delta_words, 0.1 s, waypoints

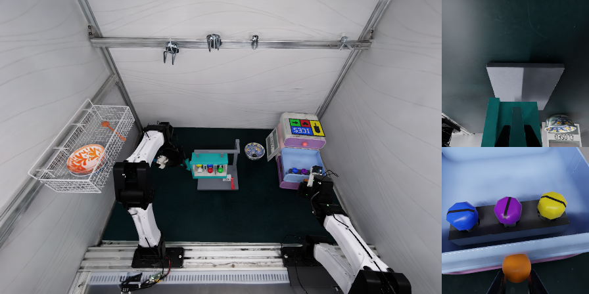R 411 749 406, 19 61 77, 97 0 -25, 23. L -167 721 487, 42 91 -1, -1 1 100, 10. Camera 865, 1 76 64, 100 -1 0

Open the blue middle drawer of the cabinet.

R right 1 up 5 away 4 tipaway 2 close 4 L right 0 cw 1 close 10
